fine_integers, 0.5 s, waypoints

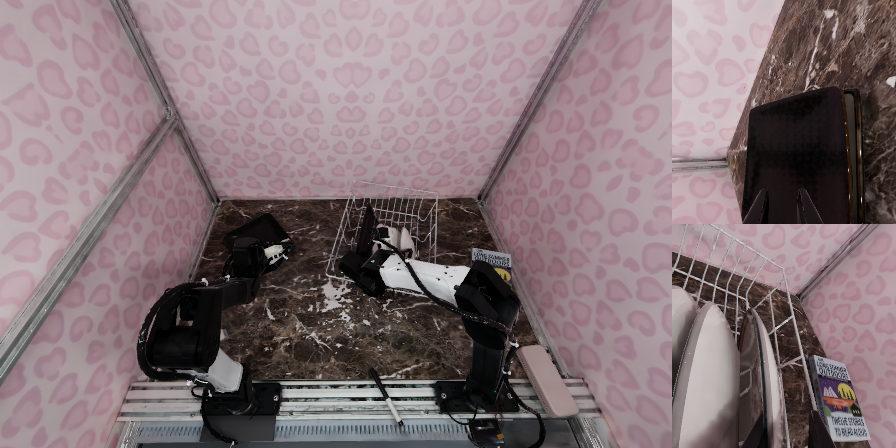R 348 -149 177, 72 -63 -28, -36 -69 62, 25. L 422 284 107, 87 -7 -49, -48 -40 -78, 19. Camera -115 55 876, 64 0 -77, -1 -100 -1
34757,-14937,17690,20287,-108,11534,2458,42182,28381,10675,-19443,13275,-11965,1907

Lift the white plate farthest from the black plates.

34649,-15081,17962,19176,-60,11169,1680,39871,28335,7337,-20736,13829,-10760,1960
